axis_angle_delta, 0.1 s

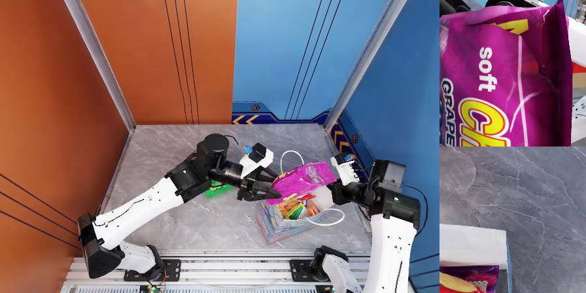R 211 -314 262, 66 19 -73, 28 -96 0, 2. L 117 -87 414, -28 -96 -9, -96 27 11, 43. Camera -138 51 879, 64 1 -77, 0 -100 -1

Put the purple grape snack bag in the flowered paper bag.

right position: 0.0 0.0 0.0; rotation: -0.55 -0.49 0.68 0.1; gripper: 0.0
left position: 0.2 -0.6 -1.1; rotation: 0.65 0.74 -0.19 2.2; gripper: 3.2
